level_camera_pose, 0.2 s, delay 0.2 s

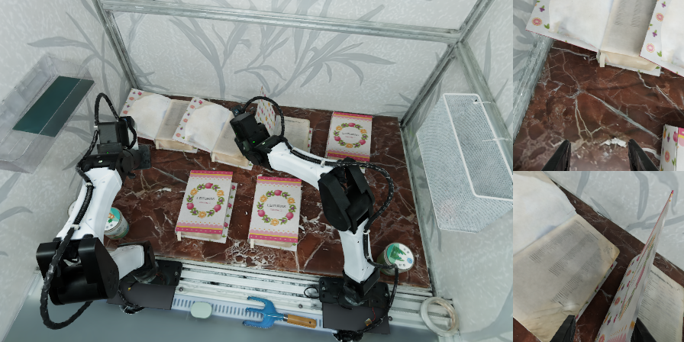R 3 755 629, -4 58 81, 88 -37 30, 44. L -342 735 517, -8 76 65, 99 0 13, 45. Camera 918, 2 84 54, 100 -2 0
R501689407496558581588463530044 L415684379492576565599500513045

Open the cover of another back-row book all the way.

R492700409509564577563437545044 L415684379491576565599500513044
